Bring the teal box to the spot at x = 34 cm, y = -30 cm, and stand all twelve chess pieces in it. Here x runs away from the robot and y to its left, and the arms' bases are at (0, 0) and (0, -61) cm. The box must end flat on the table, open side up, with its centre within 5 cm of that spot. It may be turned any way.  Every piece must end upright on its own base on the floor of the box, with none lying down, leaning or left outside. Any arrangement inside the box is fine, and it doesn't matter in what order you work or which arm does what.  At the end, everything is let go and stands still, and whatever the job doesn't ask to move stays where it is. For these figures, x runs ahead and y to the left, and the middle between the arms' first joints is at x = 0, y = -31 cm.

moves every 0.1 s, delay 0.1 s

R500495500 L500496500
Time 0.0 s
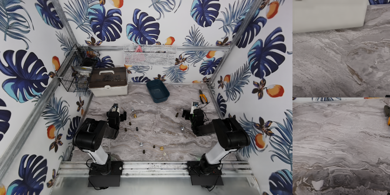C551 R590704390506540591600505491094 L447702387487538591599508510094

R500490500 L500492500
R498483504499499500495 L503486498498501500495
R495473508500498500495 L507478497497503500495
R486474522498495501492 L517480489491507501492
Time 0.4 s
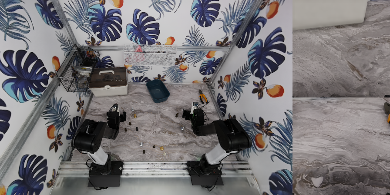C551 R590703390506543590600504491091 L447702385487541590599509510091

R478481531494492501492 L526487483484511503492
R466492542488487501492 L536499471473516505492
R457503547483484501492 L541509462465519506492
R452512551478481501492 L545515452459521508492
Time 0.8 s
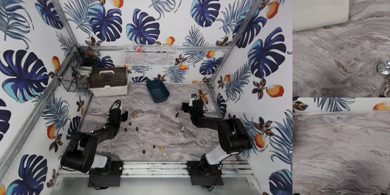C551 R584694402500544590600506497079 L456695382496552586599511498079

R449515551476479500492 L546520444455522509492
R448515549476479500492 L544521439454523510492
R448515545475478500492 L540520437454522510492
R453517537476480500492 L534520440457519509492
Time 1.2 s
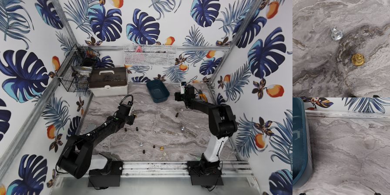C551 R569694424484558580599508514067 L473698370509579560594512469067

R458518529477481500492 L529516443460517508492
R468519515480485499492 L520510453469513506492
R475519505483487499492 L514505463476509505492
R485517494486491499492 L506501475485505503492
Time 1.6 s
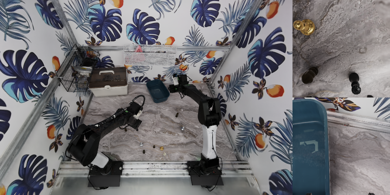C551 R558694438473568568596512527057 L484703358511595530587506451057

R491514491490494499492 L502499485491503501492
R494510491494496499492 L500497491495501500492
R495507494496497500492 L500496495497501500492
R494505497498497500492 L501496497497501500492
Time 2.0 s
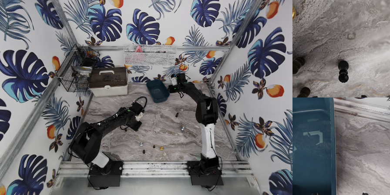C551 R555698437470575560594514530043 L485705352509598519585502447044

R494504498499497500492 L501496498498500500492
R495503499499497500492 L502496499499500499492
R496502500500498500494 L501498499499500500494
R497501501
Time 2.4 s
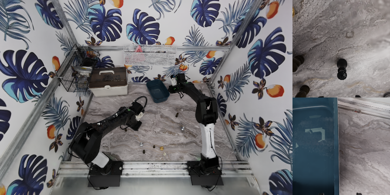C551 R555698436469575558594514532033 L485704352509598517585501447034

hold
hold
hold
hold
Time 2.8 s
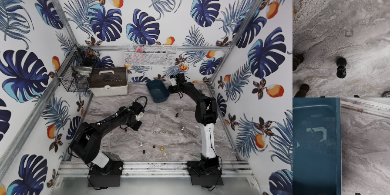C551 R554699436468576557593514533030 L485703352509598517585501447031

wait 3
R498504505 L501507502
R496509508 L503514503
R493516512 L504523505
R491521514 L505530506
R491518515 L503530504
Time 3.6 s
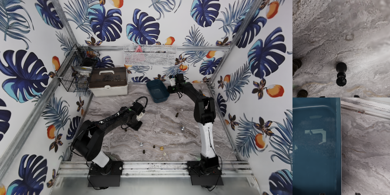C551 R552702439468576557593514533030 L486707353509598516585501447031

R493514514 L503527504
R496506510 L503519504502500498500
R499502508 L503514504503500498500
R501499506502502500495 L502509502
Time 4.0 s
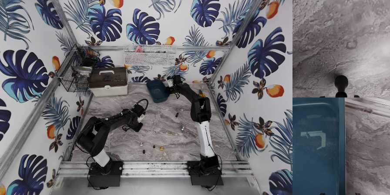C551 R549708442467576556593514534030 L487714354509598516585501447031

R501499504501502500495 L501507500
R501499503501502500492 L499506498
R502499503501502500492 L498506497
R502499502501502500492 L498507496499500501495
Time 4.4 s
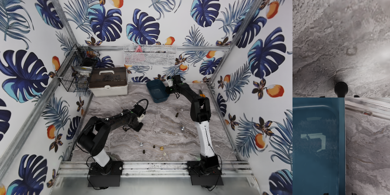C551 R549708442467576557593514534023 L488715355510598518585501447031

R502500502501502500492 L498506496499500501495
R501500499501502500492 L498505497499500500492
R500500495500502500494 L498503498500500500492
R499501485500502500495 L499501499500500500492
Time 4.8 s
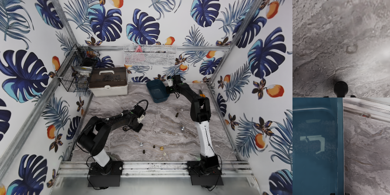C551 R549708443468575558593514534010 L487716354510598517585501447022

R498499477499502500495 L500500500500500500492
R497493467500502500495 L501499501500500500492
R495494460499502500495 L501499501500500500494
R493494453499503501495 L500493501500500500495
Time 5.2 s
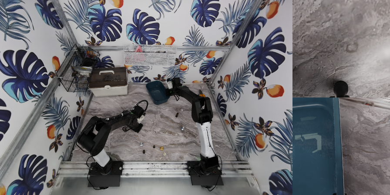C551 R549710437469575558594513532005 L487716354510598517585501447012

R492494450499504501506 L501487501500500500495
R492494446499505501500 L500473501500500500495
R493494444500505501500 L501461501501500499506
R494494442500505501500 L504450505501498499500
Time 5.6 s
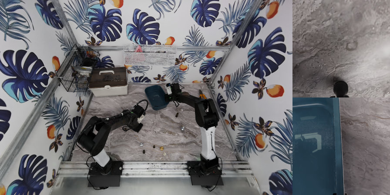C551 R546710421471576558595513530005 L487714354509598516585501447011

R494494440500506501500 L506445507501497499500
R494494440500506501500 L513450518500492500500
R494494440500507502500 L519459524499487501500
R495493442501507502500 L526476535497481502500
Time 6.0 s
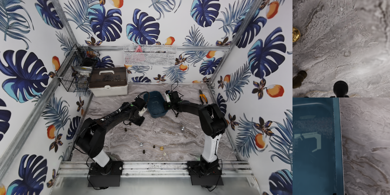C551 R543710402473576559595513527006 L492698360512597520587500450011

R497493444501507502500 L529492542495477503500
R498493447501508502500 L530500546495474503500
R499493450501508502500 L531499549497473503500
R500493455501508502500 L529497545498474503500
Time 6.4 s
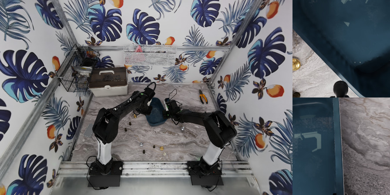C551 R540710383474577559596514524006 L504695376509598520595498467011

R501493458501508501500 L525496541499475503500
R502493466502507501500 L514501527498480504500
R504492470502507501500 L505506516497484505500
R506492479502507501500 L495508503496489505500
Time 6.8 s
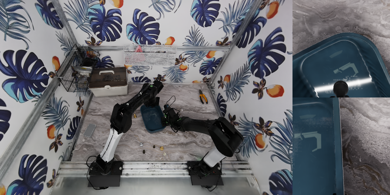C551 R537710369476577559597514522005 L516695392507597523599496487011

R508492485502506501500 L493507498497493505500
R508493492502505501500 L492504496498496504500
R508492497502504501500 L493502498499497504500
R507492498502503501500 L494502498499498504500
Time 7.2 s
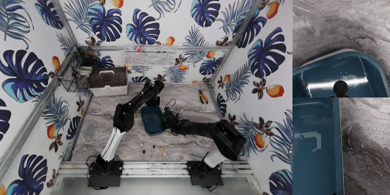C551 R537710365477577560597514519005 L516696393504598520600497493011

R507492498502503501500 L494502498500498504500
R507492498502503501500 L495501499500498503500
R507492498502502501500 L495502500500498503500
R505492499 L495502499500499503500
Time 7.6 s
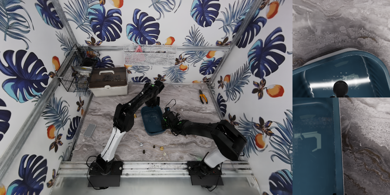C551 R538710365478577560597514518005 L515697392503598520600498494011

R502494501 L496501499
R501498501 L498501500
R501500501
hold
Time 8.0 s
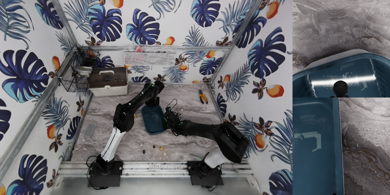C551 R539708365478576562597514517005 L514697392501598520600500495011

hold
hold
hold
hold
R500500500500500500525
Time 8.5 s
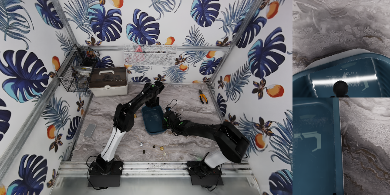C551 R539708365478576562598514517005 L514697392500598520600501495011

R500500500500500500525
R500494500500500500515
R500489500
R500477499
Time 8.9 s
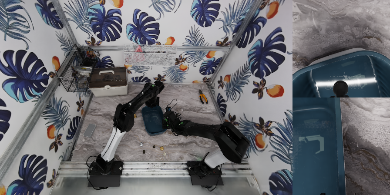C551 R539707365478575562597515517029 L514697392500598520600501495011

R500468499
R499462491497497497500
R499464482494493494500
R499480462489486489500
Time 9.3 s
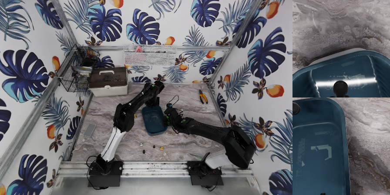C551 R538696365476573564597517518029 L514697392500598520600501495011

R497495447485479485500
R497513431482472481500
R496522424480469479500
R496526421479467479500
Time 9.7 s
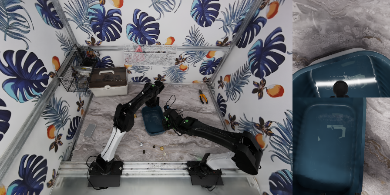C551 R535692351473581552593510534029 L514697392500598520600501495011

R497526421479467479500
R498524427481469480500
R499523433482471481500
R501520449485477484500
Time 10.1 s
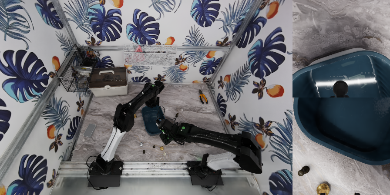C551 R532698329474592530579502561029 L514697392500598520600501495011

R504517461487483487500
R505511476491489491500
R504506484494493493500
R504505490495495494500
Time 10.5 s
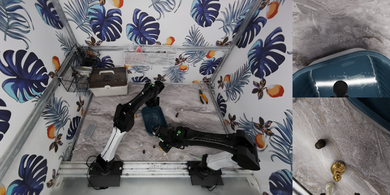C551 R531702319479596518569502572029 L514697392500598520600501495011

R504505491496496494500
R504504492496497495500
R504504493496497495500
R503503494496497496500
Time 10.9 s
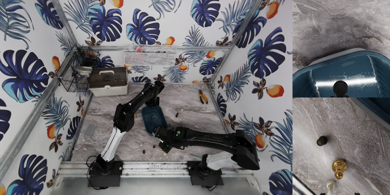C551 R532702317480597517568501573029 L514697392500598520600501495011

R502503496497498497500
R502501497
hold
hold
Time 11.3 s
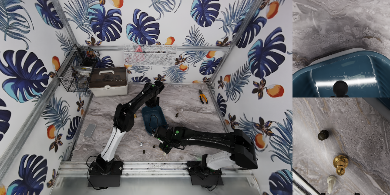C551 R533703316483598513567501575029 L514697392500598520600501495011

hold
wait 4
R498507502 L499509498
R497514502 L499518496
R495524503 L497529494
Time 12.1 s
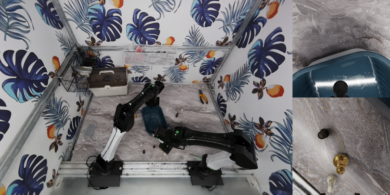C551 R532703316483598513567501575029 L514699392500598519600501495011

R496534503 L498527494
R498534503 L502519500504500496500
R497530504 L505510506507500495500
R496520505 L507501509508499494500
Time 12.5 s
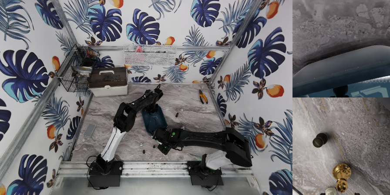C551 R531711316484598513566501575029 L511715388496599513600505495011

R497516504 L506497508507499495500
R499512502 L504497506505499496500
R502510501 L502497503503499497500
R504508500 L500497501502499498500
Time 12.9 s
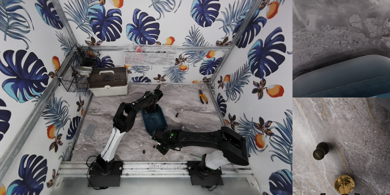C551 R529714317482597514566502575029 L513716390499598518600502495011

R505508500 L499497500
R506509499500500499495 L499497499
R505509499500500499495 L498497499
R505507500500500499492 L499498499
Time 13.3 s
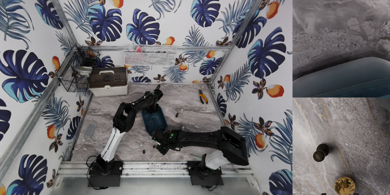C551 R530715317482597514566502575026 L513716390500598519600501495011

R502503501500501500492 L499500499
R500501502500501500492
R501501501500501500492
R501500501500501500493 L499501499500500500514
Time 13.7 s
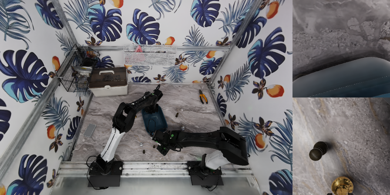C551 R530716317482597514566502575017 L513716390501598520600500495011

R501500500500500500494 L499501499500500500514
R501494500500500500495 L499494499500500500510
R501488500500500500495 L501484501
R501475503500501500495 L501470502
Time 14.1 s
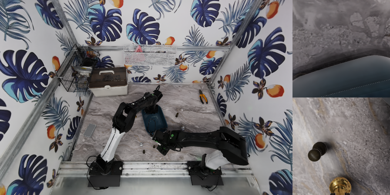C551 R530716317482597514566502575010 L513717389500598518600501495025

R500461506500502500506 L501457502
R496448521501505501500 L497445503502501499505
R496444531501508501500 L491441501501501500505
R499452545500512500500 L476446500500504501500
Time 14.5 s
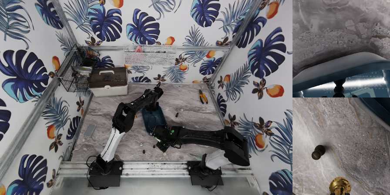C551 R528706322482597515569502572010 L514708391501598520600500495028

R502463551499514498500 L463452502500506501500
R502481559497516496500 L446468505499508502500
R500493563497517496500 L437480508499510502500
R497498567497518497500 L435499507499512503500
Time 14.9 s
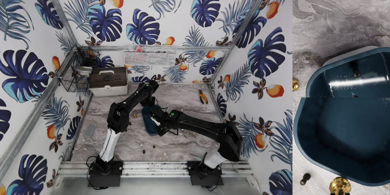C551 R526695342484597519581502558010 L504695392503598520600499493030

R495499569498518498500 L438511509500515502500
R494497568499519499500 L448517512502515500500
R494497565499519500500 L455518515504515499500
R496497556499518499500 L468512516505514498500
